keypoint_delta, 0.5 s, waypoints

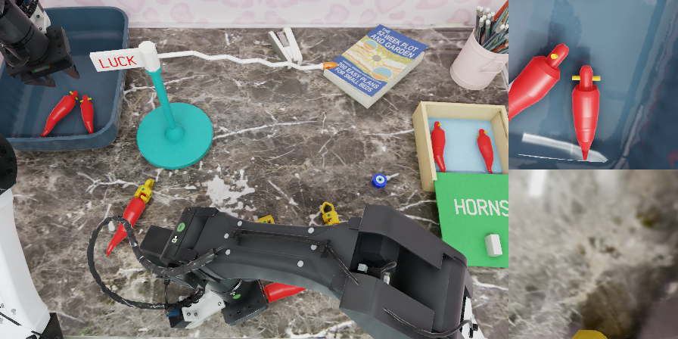R -3 698 115, 28 95 -11, -35 20 92, 26. L -358 589 498, 8 98 18, 95 -13 30, 44. Camera 716, 0 89 46, 100 0 0

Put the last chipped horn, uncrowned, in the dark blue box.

R518438527447510506465500458 L509496445531475533522494549
